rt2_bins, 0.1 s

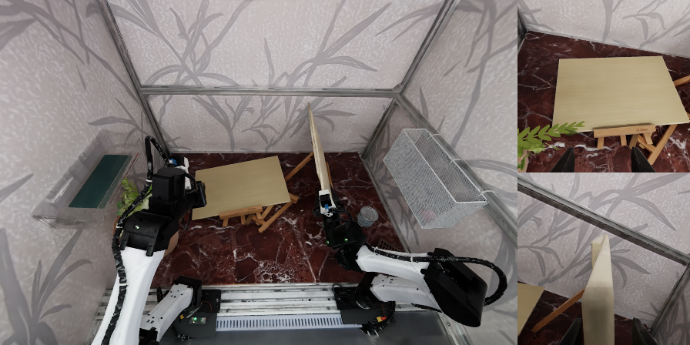R 296 -166 267, 97 3 22, -6 -91 40, 36. L 245 266 350, 83 -8 -56, 4 -98 20, 40. Camera -144 94 876, 65 -3 -76, -2 -100 2

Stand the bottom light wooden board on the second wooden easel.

0 125 133 140 129 127 129 155 128 128 128 128 128 128 144
